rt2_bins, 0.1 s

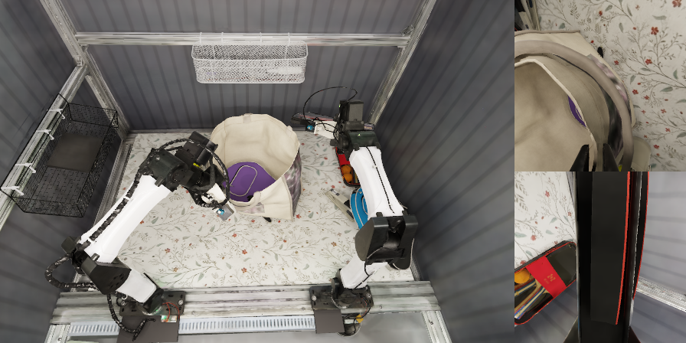R 477 -322 310, 79 -19 -58, 57 -11 81, 22. L 243 66 288, 21 -43 -88, -47 74 -48, 9. Camera -161 -16 970, 57 -3 -82, -3 -100 1

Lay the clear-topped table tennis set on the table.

0 131 127 124 131 128 129 255 128 128 128 128 128 128 255
